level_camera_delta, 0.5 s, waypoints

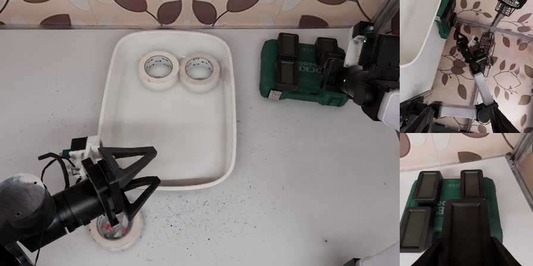R 344 597 486, 6 65 75, 99 5 -12, 54. L -62 481 189, 83 14 55, -1 -96 26, 70. Camera 729, 3 88 47, 100 -4 0

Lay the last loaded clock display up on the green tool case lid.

R517529509496500496475 L500500500500500500501
